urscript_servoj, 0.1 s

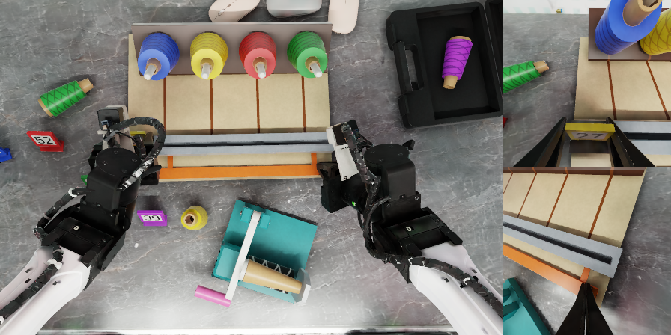R joints 15 94 43 -4 -15 3, 345 -163 33, 45 39 -80, 36 -90 -23, 0. L joints -25 98 42 10 -19 -17, 394 187 47, 74 4 -67, 4 -100 -1, 52. Camera 278 -4 719, 10 -3 -99, 0 -100 3
servoj([0.2676, 1.6450, 0.7457, -0.0732, -0.2560, 0.0606]) # right
rq_move(255) # right
servoj([-0.4398, 1.7059, 0.7390, 0.1811, -0.3363, -0.3033]) # left
rq_move(110) # left

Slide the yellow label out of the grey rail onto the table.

servoj([0.2696, 1.6532, 0.7441, -0.0908, -0.2531, 0.0608]) # right
servoj([-0.3715, 1.6526, 0.6732, 0.2520, -0.2745, -0.2429]) # left
rq_move(112) # left
